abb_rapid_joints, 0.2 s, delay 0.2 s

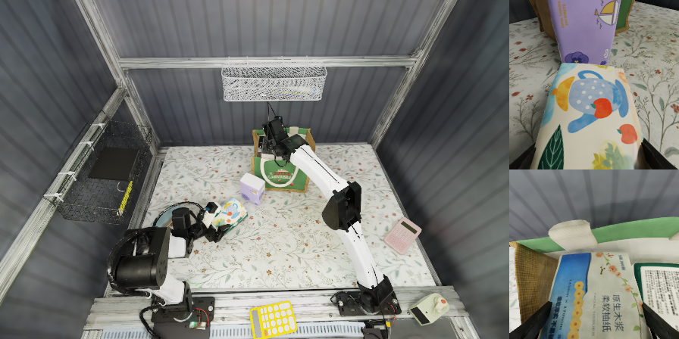R joints 32 140 143 -47 21 29, 564 -22 199, 75 6 -66, -4 -99 -13, 77. L joints 2 90 16 38 46 25, 302 192 49, 58 -70 -41, -76 -65 5, 79. Camera -124 68 881, 63 -1 -77, -3 -100 -1
T_ROB_R: MoveAbsJ [31.9,140.1,143.1,-47.4,20.6,28.9], vmax, fine, tool0;
T_ROB_R: g_MoveTo 77.4;
T_ROB_L: MoveAbsJ [1.8,89.7,15.8,37.7,45.8,25.0], vmax, fine, tool0;
T_ROB_L: g_MoveTo 79.1;

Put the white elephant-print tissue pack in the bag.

T_ROB_R: MoveAbsJ [31.8,140.0,142.6,-47.5,19.6,26.6], vmax, fine, tool0;
T_ROB_R: g_MoveTo 89.9;
T_ROB_L: MoveAbsJ [-4.5,57.2,20.9,16.3,27.4,5.8], vmax, fine, tool0;
T_ROB_L: g_MoveTo 39.3;
